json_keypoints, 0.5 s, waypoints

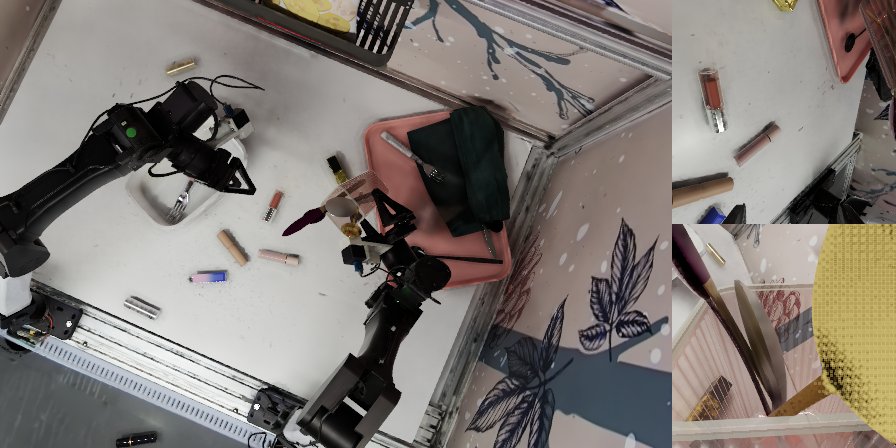R 455 -260 149, 59 80 -10, 59 -35 73, 67. L 394 -33 173, -10 -71 -69, -2 -69 72, 48. Camera 321 -254 1115, 8 4 -100, 39 -92 0
{"right": {"points": [384.1, -355.7, 160.5, 429.6, -244.4, 117.4, 481.2, -275.3, 180.7]}, "left": {"points": [405.7, 52.4, 256.5, 393.4, -56.9, 197.8, 394.7, -9.7, 149.0]}}

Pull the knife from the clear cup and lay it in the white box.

{"right": {"points": [384.3, -355.8, 160.5, 441.9, -251.8, 132.1, 469.5, -268.3, 166.0]}, "left": {"points": [425.3, -3.3, 240.7, 386.1, -121.5, 246.5, 370.0, -99.8, 184.4]}}
